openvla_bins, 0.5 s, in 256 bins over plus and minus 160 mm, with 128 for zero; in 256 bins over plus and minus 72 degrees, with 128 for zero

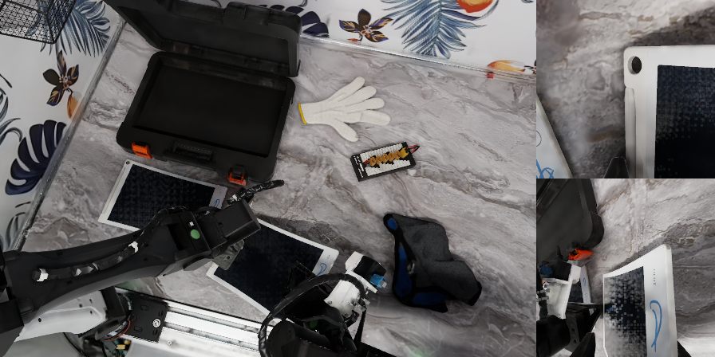R 64 165 580, -16 -44 88, 67 61 42, 48. L -94 132 736, 10 14 98, 84 52 -16, 0. Camera 752, 0 -33 -94

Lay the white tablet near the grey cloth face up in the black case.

132 117 122 129 109 129 15 127 120 123 131 128 128 0
